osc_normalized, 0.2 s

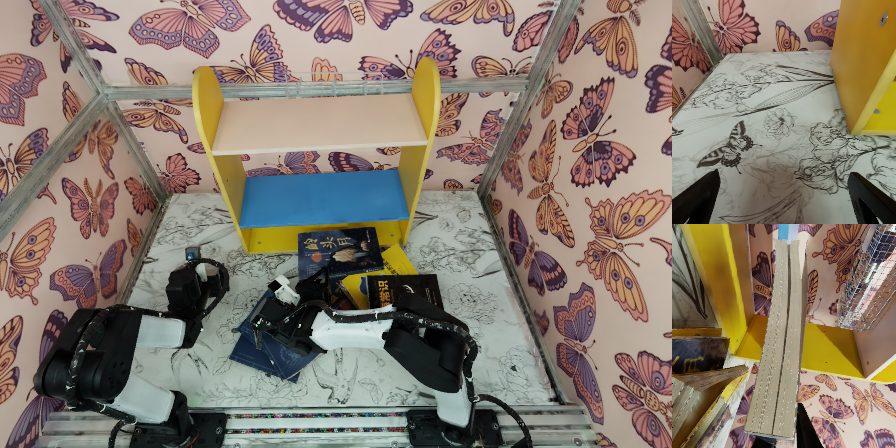R 302 -23 170, 93 -34 -11, 14 9 99, 13. L 379 314 83, 92 14 -38, 12 -99 -9, 94. Camera -130 -55 882, 64 0 -77, -1 -100 -1

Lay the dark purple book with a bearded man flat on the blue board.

[0.041, 0.089, -0.006, -0.006, -0.010, 0.006, 1.00, 0.000, 0.000, 0.000, 0.000, 0.000, 0.000, -1.00]
